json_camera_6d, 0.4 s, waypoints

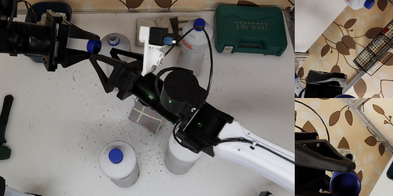R -83 -84 554, -79 -59 17, 40 -27 88, 69. L -114 -107 558, 85 0 53, 22 -91 -36, 30. Camera 854, -1 -40 -92
{"right": {"position": [-0.083, -0.084, 0.554], "rotation": [0.473, -0.760, -0.446, 0.396, -0.269, 0.878], "gripper": 0.069}, "left": {"position": [-0.114, -0.107, 0.558], "rotation": [-0.476, -0.424, 0.770, 0.224, -0.906, -0.360], "gripper": 0.030}}

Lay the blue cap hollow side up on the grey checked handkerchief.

{"right": {"position": [-0.103, -0.103, 0.559], "rotation": [0.474, -0.758, -0.448, 0.396, -0.271, 0.878], "gripper": 0.068}, "left": {"position": [-0.114, -0.107, 0.558], "rotation": [-0.476, -0.424, 0.770, 0.224, -0.906, -0.360], "gripper": 0.014}}
